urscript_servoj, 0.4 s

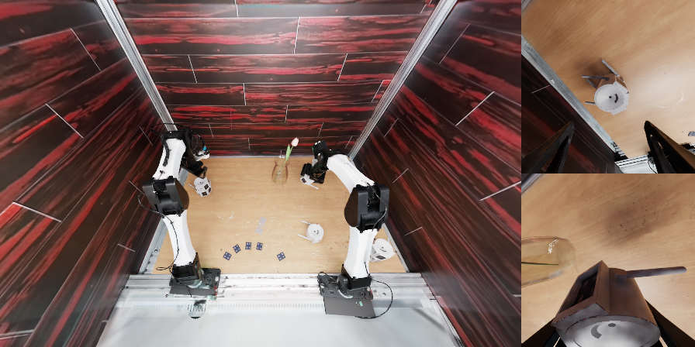R joints 9 122 108 -60 -7 29, 466 -199 117, 25 16 -96, -29 -93 -23, 72. L joints 11 128 132 -88 0 39, 434 390 169, 9 4 -100, -47 -88 -7, 93. Camera -58 26 795, 63 4 -78, 5 -100 -1
servoj([0.1651, 2.1322, 1.8883, -1.0477, -0.1274, 0.5126]) # right
rq_move(60) # right
servoj([0.1866, 2.2376, 2.2975, -1.5425, -0.0026, 0.6767]) # left
rq_move(2) # left

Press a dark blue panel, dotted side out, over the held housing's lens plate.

servoj([0.1480, 2.3305, 1.9758, -1.2413, -0.0183, 0.6186]) # right
rq_move(172) # right
servoj([0.1988, 2.2774, 2.3207, -1.5452, 0.0140, 0.6995]) # left
rq_move(0) # left
